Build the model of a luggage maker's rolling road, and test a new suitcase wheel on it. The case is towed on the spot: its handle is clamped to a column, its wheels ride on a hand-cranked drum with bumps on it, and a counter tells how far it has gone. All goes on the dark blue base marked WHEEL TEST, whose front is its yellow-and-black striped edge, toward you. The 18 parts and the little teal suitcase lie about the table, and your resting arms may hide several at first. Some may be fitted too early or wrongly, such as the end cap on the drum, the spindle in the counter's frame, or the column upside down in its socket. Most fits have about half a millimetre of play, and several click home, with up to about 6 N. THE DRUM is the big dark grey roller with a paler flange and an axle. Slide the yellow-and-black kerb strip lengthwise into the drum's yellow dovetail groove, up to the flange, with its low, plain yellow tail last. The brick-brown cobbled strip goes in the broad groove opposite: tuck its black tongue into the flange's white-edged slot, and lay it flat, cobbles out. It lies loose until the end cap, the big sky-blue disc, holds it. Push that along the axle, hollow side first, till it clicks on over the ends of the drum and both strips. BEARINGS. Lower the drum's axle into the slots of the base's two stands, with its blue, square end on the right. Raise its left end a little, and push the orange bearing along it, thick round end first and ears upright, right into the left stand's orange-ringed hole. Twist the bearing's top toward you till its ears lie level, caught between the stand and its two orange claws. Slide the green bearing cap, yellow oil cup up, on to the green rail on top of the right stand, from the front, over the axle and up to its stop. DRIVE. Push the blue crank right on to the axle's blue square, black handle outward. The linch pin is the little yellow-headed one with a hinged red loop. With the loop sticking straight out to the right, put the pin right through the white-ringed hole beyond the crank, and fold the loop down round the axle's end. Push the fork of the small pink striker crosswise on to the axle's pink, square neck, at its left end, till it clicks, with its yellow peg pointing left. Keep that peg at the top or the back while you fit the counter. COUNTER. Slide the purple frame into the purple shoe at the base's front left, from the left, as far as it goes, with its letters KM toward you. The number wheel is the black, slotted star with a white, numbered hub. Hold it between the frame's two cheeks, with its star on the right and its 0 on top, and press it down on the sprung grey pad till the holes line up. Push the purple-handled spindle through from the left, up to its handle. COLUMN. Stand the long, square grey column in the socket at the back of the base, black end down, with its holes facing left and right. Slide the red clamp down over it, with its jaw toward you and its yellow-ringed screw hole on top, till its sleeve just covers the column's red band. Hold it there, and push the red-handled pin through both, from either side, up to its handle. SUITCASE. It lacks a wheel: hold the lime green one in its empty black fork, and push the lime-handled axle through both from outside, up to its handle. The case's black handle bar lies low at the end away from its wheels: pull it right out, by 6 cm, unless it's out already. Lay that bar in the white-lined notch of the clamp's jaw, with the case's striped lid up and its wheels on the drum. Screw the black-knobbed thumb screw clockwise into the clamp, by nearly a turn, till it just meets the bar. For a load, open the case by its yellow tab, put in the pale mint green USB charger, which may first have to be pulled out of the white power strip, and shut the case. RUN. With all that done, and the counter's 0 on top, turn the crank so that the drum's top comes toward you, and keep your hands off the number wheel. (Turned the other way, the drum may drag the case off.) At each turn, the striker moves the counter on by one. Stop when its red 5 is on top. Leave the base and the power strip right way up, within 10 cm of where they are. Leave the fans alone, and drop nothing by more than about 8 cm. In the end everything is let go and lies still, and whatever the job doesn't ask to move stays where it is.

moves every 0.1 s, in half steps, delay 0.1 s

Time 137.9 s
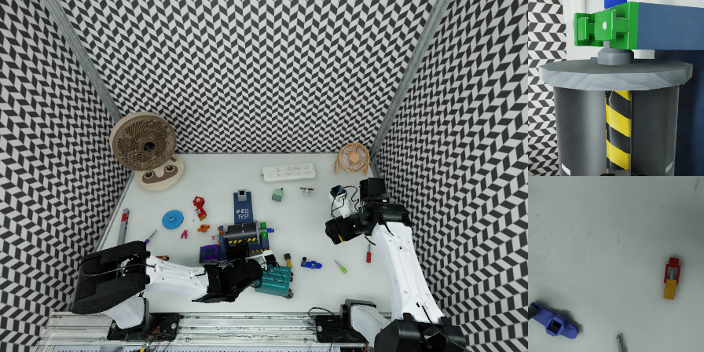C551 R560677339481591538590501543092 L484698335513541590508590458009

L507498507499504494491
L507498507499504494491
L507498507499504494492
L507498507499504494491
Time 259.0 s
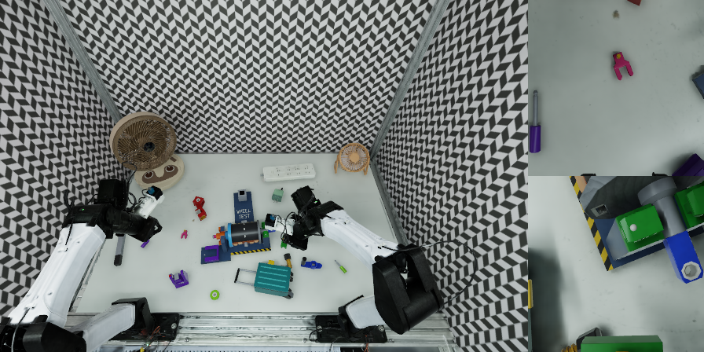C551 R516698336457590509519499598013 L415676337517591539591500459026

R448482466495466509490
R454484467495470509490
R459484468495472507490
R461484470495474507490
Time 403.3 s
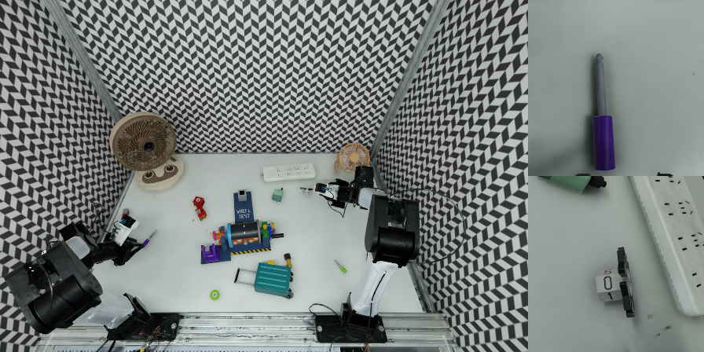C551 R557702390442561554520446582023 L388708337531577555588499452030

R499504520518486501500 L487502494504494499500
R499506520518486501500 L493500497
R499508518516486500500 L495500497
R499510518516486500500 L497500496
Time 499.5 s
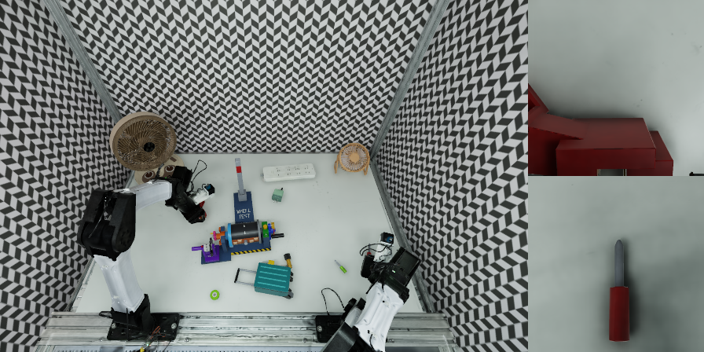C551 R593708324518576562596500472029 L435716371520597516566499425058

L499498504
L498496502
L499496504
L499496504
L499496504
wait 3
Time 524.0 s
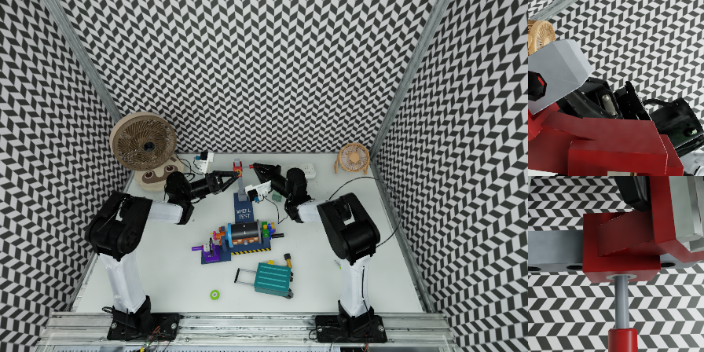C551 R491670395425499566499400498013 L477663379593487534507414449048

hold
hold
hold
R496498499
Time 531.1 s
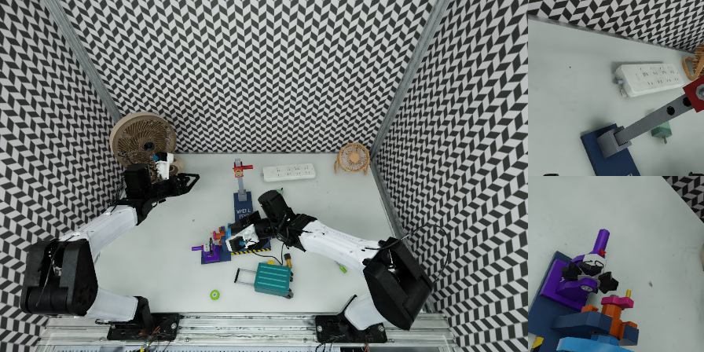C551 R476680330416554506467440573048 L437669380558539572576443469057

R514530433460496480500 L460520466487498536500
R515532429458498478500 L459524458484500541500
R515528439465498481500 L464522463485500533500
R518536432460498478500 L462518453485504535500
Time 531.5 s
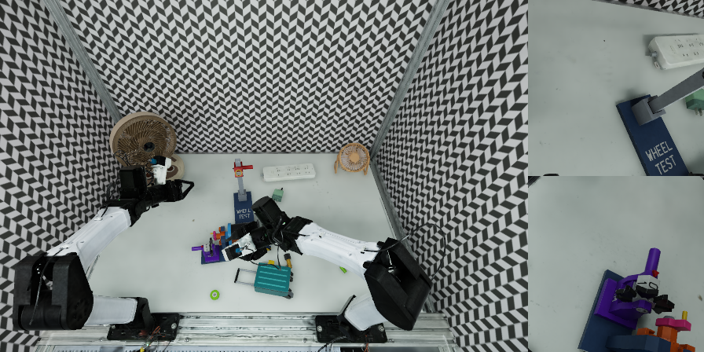C551 R475683320420560494459454579048 L432671374549552570586456473057

R519544428457498472500 L461522443482506539500
R517538441462498476500 L466518453485506531500
R513550437461498472500 L467516444483508533500
R510560436459498468500 L464518437479510536500
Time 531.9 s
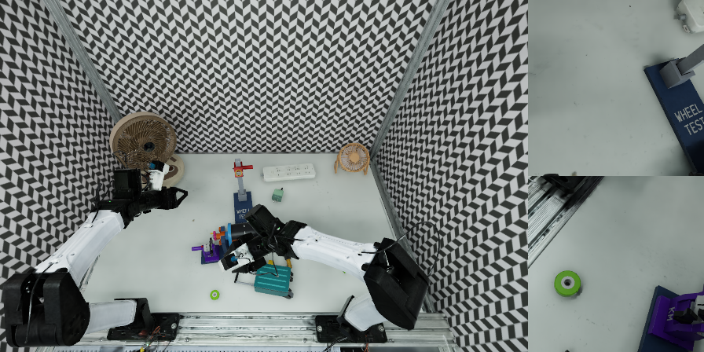C551 R475687311426565482453470583048 L427673367540564566591470473057

R511556444463500471500 L471516444480508529500
R501566455467500473500 L470512440480510529500
R489572467472502476500 L472512438480510527500
R479582471472502478500 L469512434478512528500
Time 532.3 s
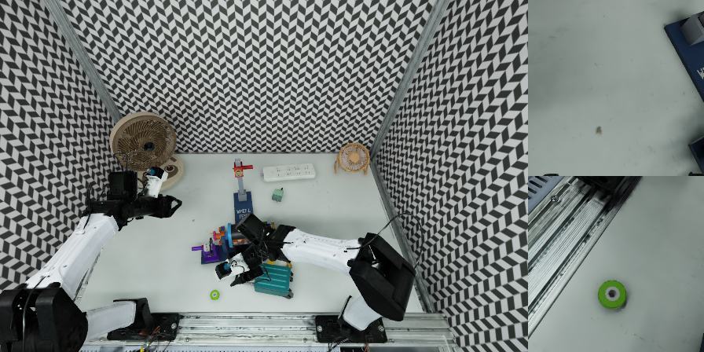C551 R473694303434569470448487584048 L423675358532574559594482471057

R475576484479504483500 L471510430478514528500
R475558498487504492500 L473508429478514526500
R475540508493506497500 L477508433477512524500
R477532510496504499500 L481506442481512519500
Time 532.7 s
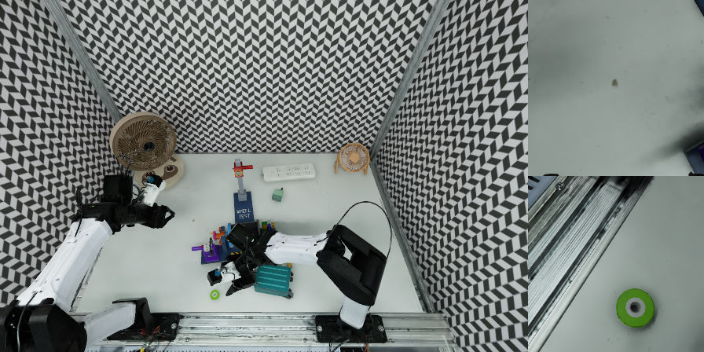C551 R469706300440571464447498585048 L419676349525582551594492467057

R489524508495504497500 L484506452482510515500
R499518506495504497500 L488504459483508511500
R509514503495504495500 L491502467487506508500
R510514500495504495500 L492500473489506508500
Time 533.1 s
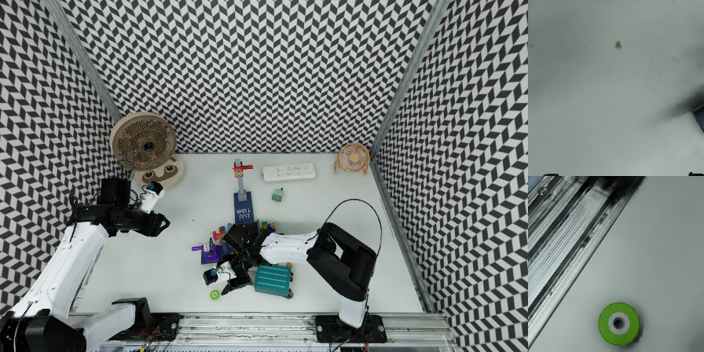C551 R465707301438570464447497585048 L417677342520587545593498463058

R512514500495504493500 L492498475491506505500
R514516500495504493500 L492498477491504505500
R514516500495502493500 L492496477491504505500
R514516500495502493500 L495496483492504503500
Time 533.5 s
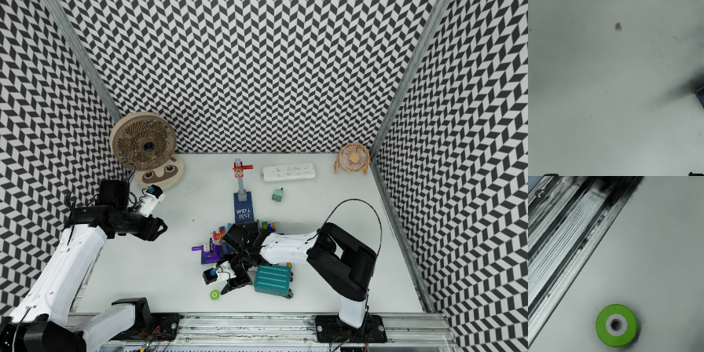C551 R465707301438570465448497585048 L416677339518589542592500460058

R512514498495502493500 L498496488492502501500
R512510496497500494500 L499496492494500499500
R508506497 L499496496
R508504497 L500496498
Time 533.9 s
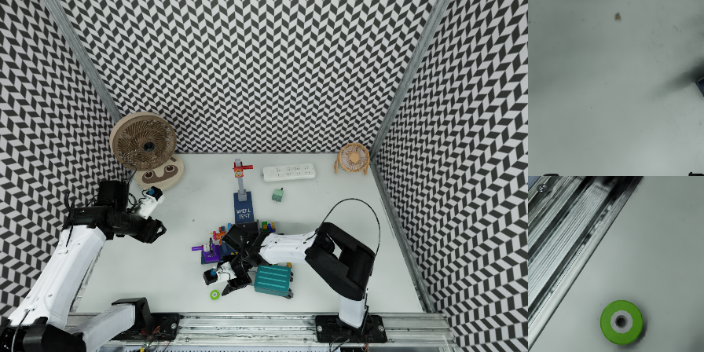C551 R466709300440571464448499585048 L415677337517590540591501459058

R504504499 L500496498
R504502499
hold
L502504498
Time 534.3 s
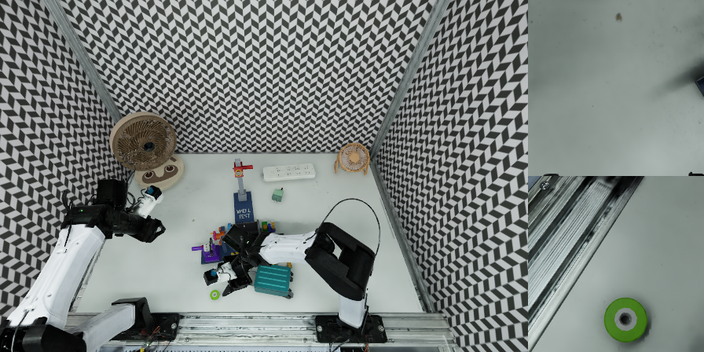C551 R466709300440571463448500585048 L415676337517590540592501460058

hold
hold
hold
hold
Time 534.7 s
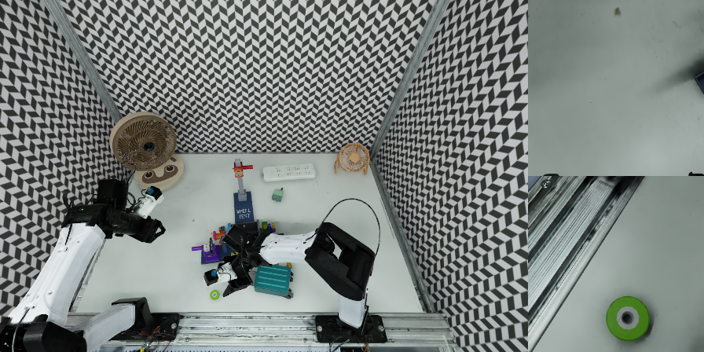C551 R466709300441571463448501585048 L415677337517591538592500460058

R488514498500502502500
R477526495
R471530494
R469528495
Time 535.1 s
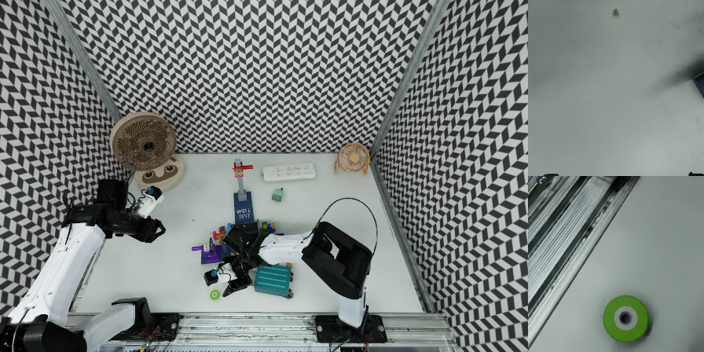C551 R466712300441572463448501586048 L415676337517591538592500460058

R468516491
R469512493503502506500
R471510494505504505500
R475508498505504503500
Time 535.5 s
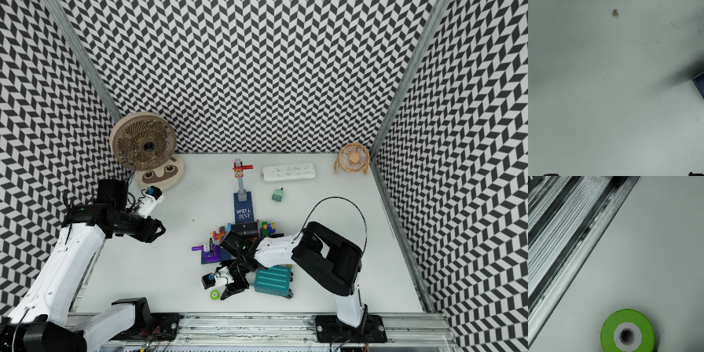C551 R464716299441571462448502585048 L415676337517591538592499460058

R477510497
R479512497
R479514497
R479510497
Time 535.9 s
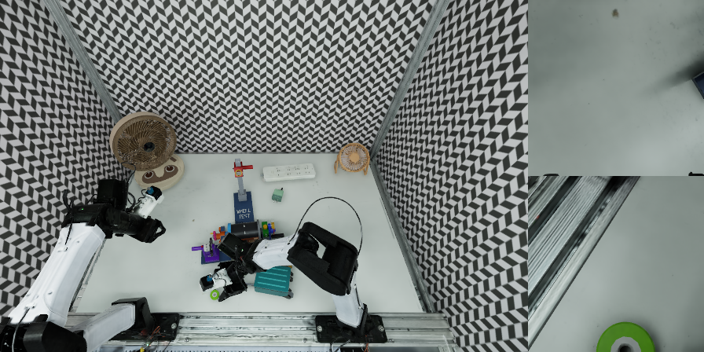C551 R462718298440571462448502586048 L415676337517591538592499460058

R482504499
R484500502
R486498502
R486500502
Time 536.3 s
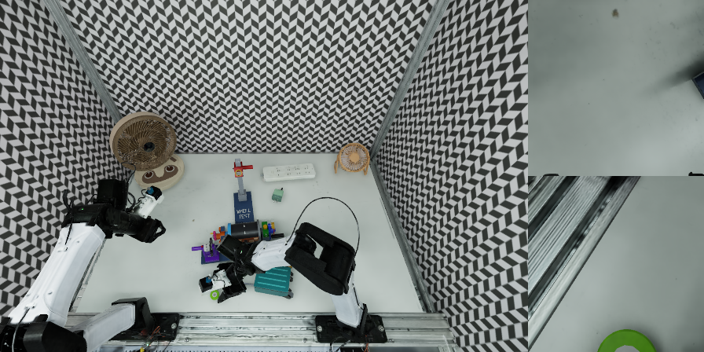C551 R461719298440571463448502586048 L415676337517591538592499460058

R488500502
R490498502
R494498503
R494496503
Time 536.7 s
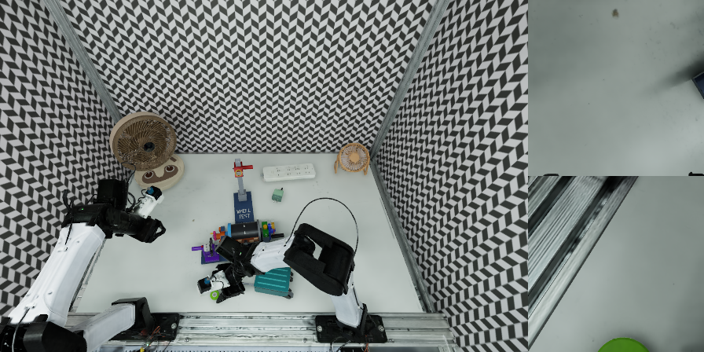C551 R460719297440571464449500586048 L415676337517591538592499460058

R496496503
R496496503
R496496501
R498496500
hold
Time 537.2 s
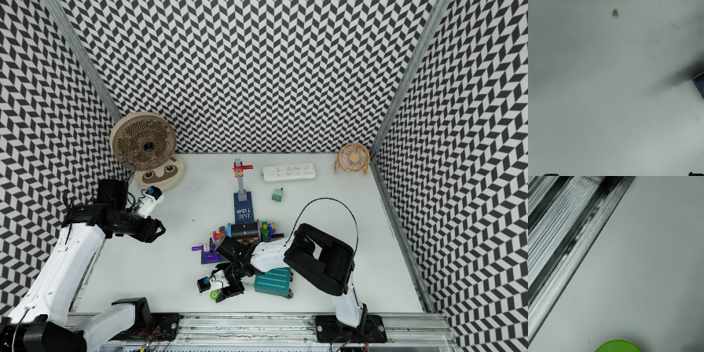C551 R460719298439571465450500586048 L415676337517591538592499460058

hold
hold
R500498500500500500468
R500500500500500500468
R500500500500500500484
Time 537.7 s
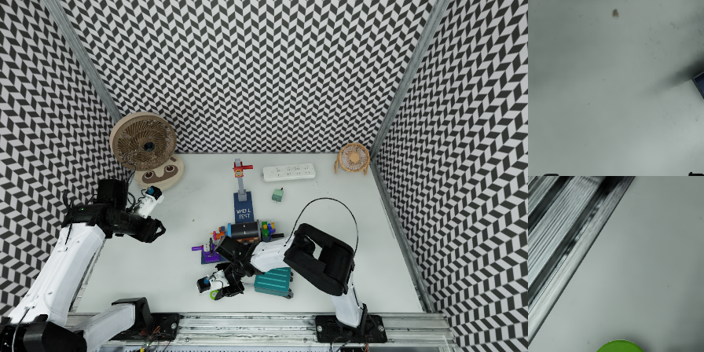C551 R460719298439571465450500586031 L415676337517591538592499460058

R500498500500500500487
R500500500500500500487
R500500500500500500487
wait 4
R500474498 L522496509496512501535
R500448498 L543492518494522501535
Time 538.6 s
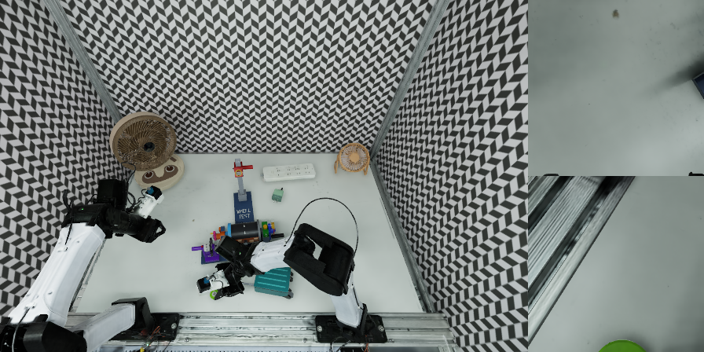C551 R460719298439571465450500586029 L415676337517591539591500460066

R495426481499494506490 L562490521490530504518
R490408463500488512490 L571494515488534504500
R488406449498486514490 L564496510488530504500
R492412438494482515490 L561500505487528506500
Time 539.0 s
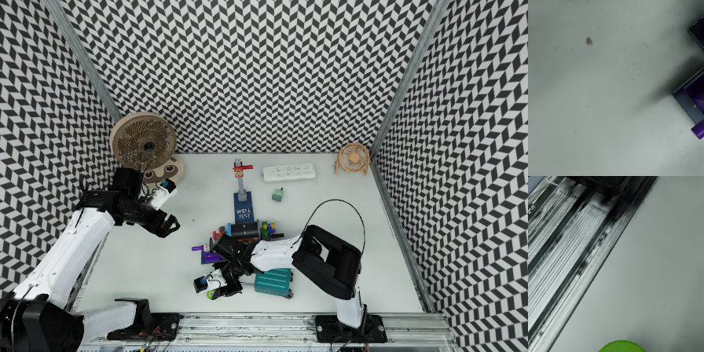C551 R458711295439570464447498585029 L425674343523591534584499446092

R496416434492482515490 L565502500487530508500
R499416431490480516490 L568502497487532508500
R500432449492486513490 L543504493489522508500
R502428447492484513490 L543506491489520508500
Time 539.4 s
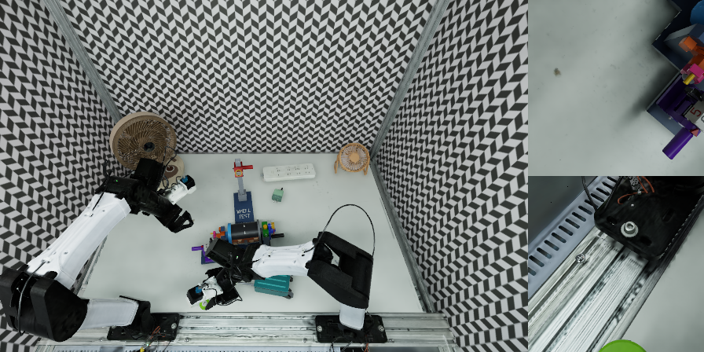C551 R457701286438566457440495580029 L436673346526593526574498433092

R506424444492484513490 L551508488487524510500
R506414432491480518490 L571508489487530510500
R506424446492484515490 L551510488489522508500
R508424448492484515490 L548512482489522510500
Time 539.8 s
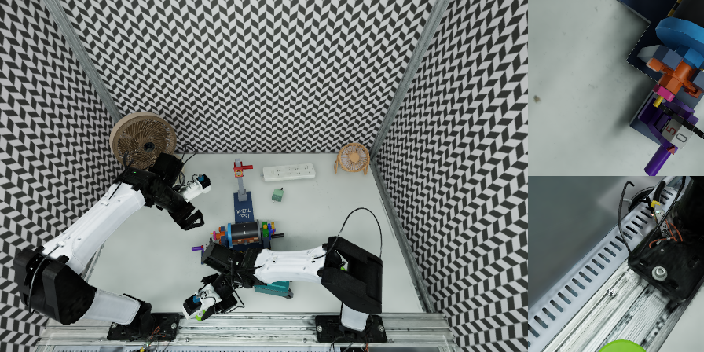C551 R457693278438561451434494575029 L446673347528594520565497424092

R514424445492482515490 L553510480489524510500
R518416432490480516490 L570512481488530512500
R514428447492484513490 L552514480489522510500
R518426449492484515490 L547516475490522512500
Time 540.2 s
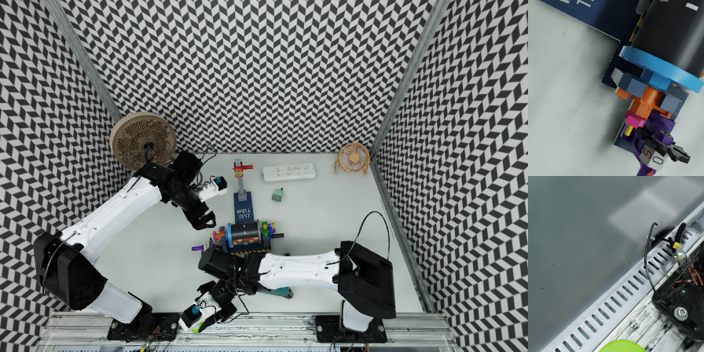C551 R458685270439557444428491569029 L457674347528595514555496416092

R522426448490482514490 L552516470490522512500
R528418435490478516490 L570516469490528514500
R524430448492482513490 L552518470490522512500
R528428449492482513490 L545520467490522514500
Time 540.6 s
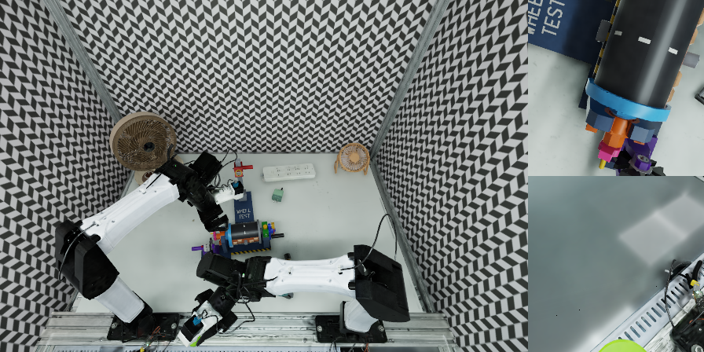C551 R460676262441552438423488563029 L468675345527596508544495410092

R534428448490482514490 L547520462490522514500
R541420439490480516490 L561520460492528515500
R533432450490484514490 L546520460492522513500
R536430456492482513490 L540524457492522513500
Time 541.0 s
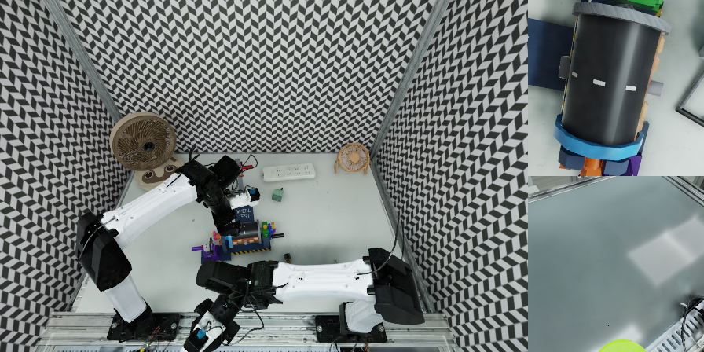C551 R463668254444546432419485557029 L478677341525597503533495406092

R540430457492482515490 L540524455492522515500
R547418450493480517490 L555524453492526515500
R540428459495482517490 L542524457492522513500
R536420474499486522490 L537526452492522515500
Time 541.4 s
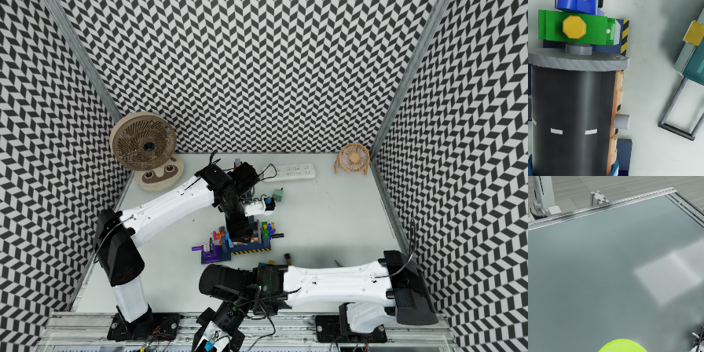C551 R468660247447541426416482551029 L488679337522598499521494402092

R534416485502488526490 L536528446492522515500
R540408486507488531490 L548528442495524517500
R538402496509492535490 L554536429495528517500
R534406509514496536490 L549538428495528519500
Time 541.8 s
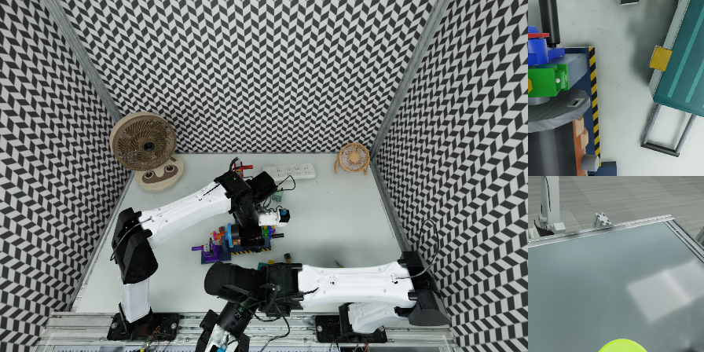C551 R471649245446537425416472547029 L497682330519598495510493401092

R527418520515500534490 L544538430495528519500
R523428529519504533490 L540540431495526519500
R522432535521508533490 L535542428495526519500
R519436542523512533490 L531544426495526519500
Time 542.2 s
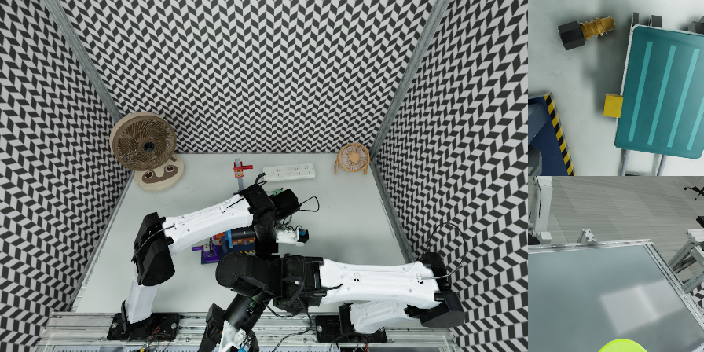C551 R475636246441532426422455543029 L508687321514599492496492400092

R523428545526514534490 L522558434497522517500
R526422551528516538490 L515572443499520516500
R523438541523514531490 L502564461498514514500
R525438545525516531490 L496564474500508512500
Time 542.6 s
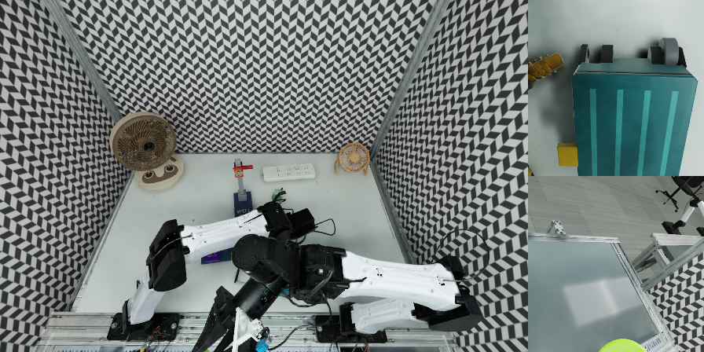C551 R477626252432529433433438541029 L514694311509599489485490402092

R528438548525516531490 L489564483500504512500
R524444547522516527490 L488554486500502510500
R528436550523518531490 L488542486500502510500
R530434552523518533490 L488530486500502510500
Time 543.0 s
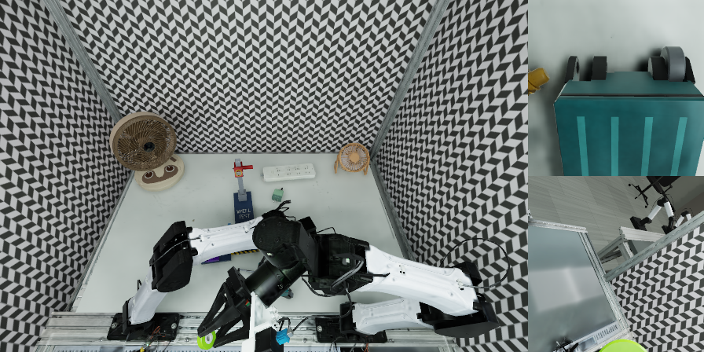C551 R480617258424526440445426538029 L515700310508599489483490402092

R528442550521518529490 L485524484500502510500
R530436550521520531490 L483524484500502512500
R532432552519520531490 L481524483498502512500
R530436550519518529490 L481522483498502512500
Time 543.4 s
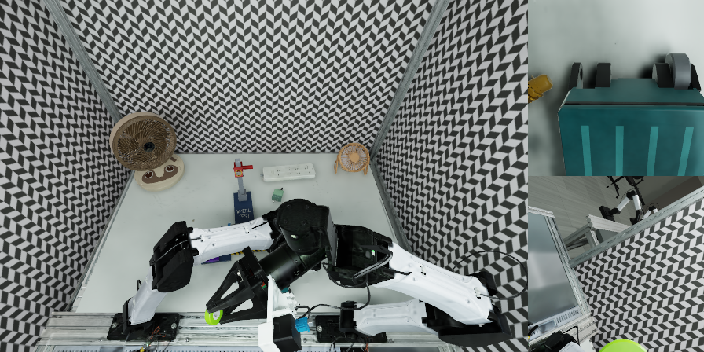C551 R483608265416519449459416535029 L515700311509599489483491402092

R534432551519520533490 L481520485498502512500
R536428549522518535490 L486514490499502508500
R535432541519516533490 L489506496
R539428541524516535490 L491502497
